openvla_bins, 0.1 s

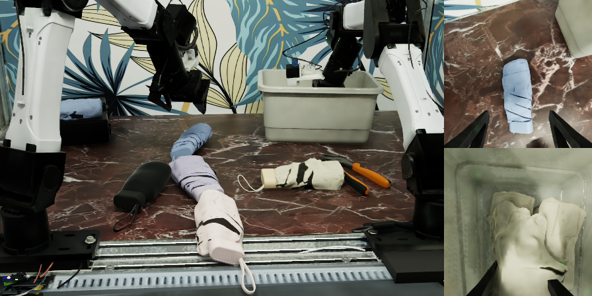R 235 -92 1260, -34 81 47, 7 -48 88, 50. L -81 -91 1127, 19 56 80, 95 9 -29, 79. Camera 416, 0 -94 -35

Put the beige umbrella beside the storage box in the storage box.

128 130 129 127 128 128 24 129 129 129 129 127 128 216
